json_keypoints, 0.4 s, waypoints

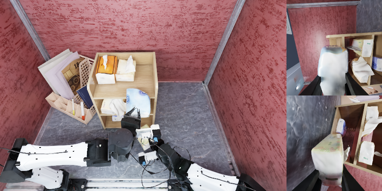R 207 -124 104, 78 49 -39, 32 23 92, 40. L 211 -56 375, 96 -26 -7, -6 6 -100, 41. Camera -139 -87 905, 64 1 -77, 1 -100 0
{"right": {"points": [114.4, -183.1, 151.0, 197.9, -130.9, 76.2, 217.0, -116.8, 131.4]}, "left": {"points": [95.2, -25.4, 383.9, 208.9, -54.7, 344.8, 212.6, -58.1, 405.7]}}

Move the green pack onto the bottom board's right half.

{"right": {"points": [116.9, -180.4, 156.2, 200.0, -119.8, 88.9, 215.1, -108.5, 139.1]}, "left": {"points": [92.2, -33.2, 393.7, 206.0, -64.5, 358.5, 209.0, -66.6, 414.0]}}
